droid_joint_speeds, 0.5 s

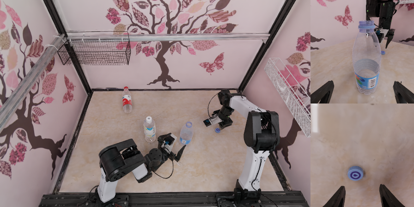R joints 1 118 90 -61 0 -108, 395 -304 53, 3 0 -100, 95 30 2, 55. L joints -58 110 25 81 -14 0, 261 -33 110, 72 -69 -7, -69 -72 -3, 92. Camera -137 74 874, 65 0 -76, -1 -100 -1

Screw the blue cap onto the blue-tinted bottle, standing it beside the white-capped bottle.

[0.00, -0.01, -0.01, 0.01, 0.00, -0.01, 0.40, 0.00, 0.00, 0.00, 0.00, 0.00, 0.01, 0.00]
